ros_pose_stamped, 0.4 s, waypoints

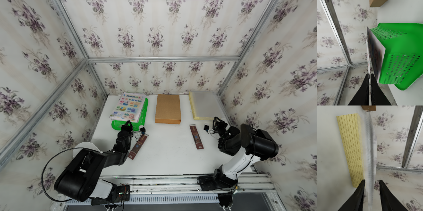R 372 -429 84, 99 -5 -15, 15 -4 99, 31. L 382 209 136, 99 0 -15, -15 6 -99, 2. Camera -40 43 786, 65 -6 -76, -10 -99 0
right_pose: {position: {x: 0.3721, y: -0.4291, z: 0.0840}, orientation: {x: 0.557, y: 0.515, z: 0.456, w: 0.466}}
right_gripper: {position: 0.0314}
left_pose: {position: {x: 0.3820, y: 0.2087, z: 0.1360}, orientation: {x: -0.517, y: 0.553, z: -0.448, w: 0.475}}
left_gripper: {position: 0.0019}

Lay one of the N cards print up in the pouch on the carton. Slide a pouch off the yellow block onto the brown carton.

right_pose: {position: {x: 0.3722, y: -0.4288, z: 0.0844}, orientation: {x: 0.556, y: 0.515, z: 0.456, w: 0.466}}
right_gripper: {position: 0.0321}
left_pose: {position: {x: 0.3839, y: 0.2071, z: 0.1503}, orientation: {x: -0.510, y: 0.534, z: -0.470, w: 0.483}}
left_gripper: {position: 0.0000}
